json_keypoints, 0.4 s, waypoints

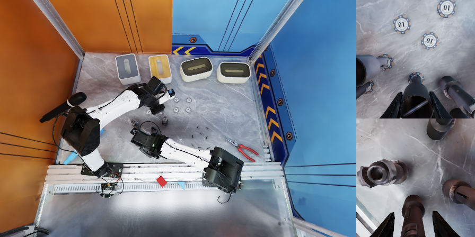R 141 84 57, 17 29 -94, 87 -50 0, 52. L 347 52 80, 21 -29 -94, -83 -56 -1, 37. Camera 15 -35 849, 34 -2 -94, 9 -99 5
{"right": {"points": [120.1, 48.4, 169.4, 109.2, 101.6, 56.4, 172.1, 65.6, 56.7]}, "left": {"points": [322.4, 86.6, 191.9, 323.8, 36.4, 79.3, 370.8, 68.1, 80.0]}}

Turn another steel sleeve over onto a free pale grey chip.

{"right": {"points": [120.1, 48.6, 169.5, 126.6, 91.7, 56.5, 154.7, 75.6, 56.6]}, "left": {"points": [321.8, 87.4, 191.9, 313.7, 30.4, 79.2, 380.0, 75.1, 80.3]}}
